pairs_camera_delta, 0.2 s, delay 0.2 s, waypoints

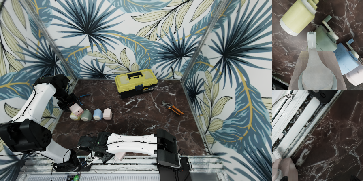R -185 343 595, -22 55 80, -62 -72 32, 75. L -404 113 680, 7 63 77, 67 -60 43, 53. Camera 801, 1 -62 -78

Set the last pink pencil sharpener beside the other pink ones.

R: position x=+60 y=+11 z=-2 rotation rx=+1.1 ry=+5.1 rz=-12.0 grip=+1 | L: position x=+60 y=-29 z=+11 rotation rx=+1.9 ry=+4.4 rz=+6.4 grip=-41
